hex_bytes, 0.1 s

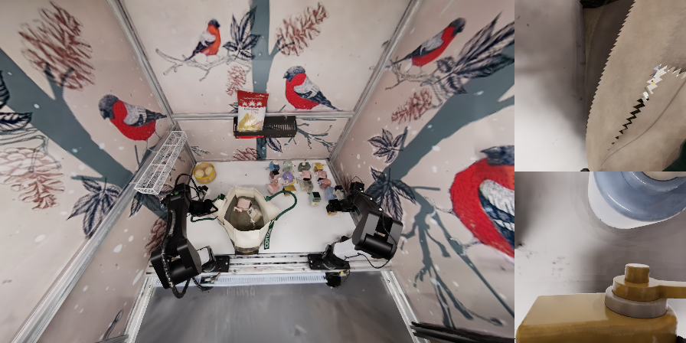R 475 814 398, -1 96 28, 100 1 1, 84. L -227 710 337, 53 80 26, 84 -54 -3, 10. Camera 884, 0 76 65, 100 0 0

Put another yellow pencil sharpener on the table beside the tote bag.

7E98058387FD7F680584B800800800800800800F21
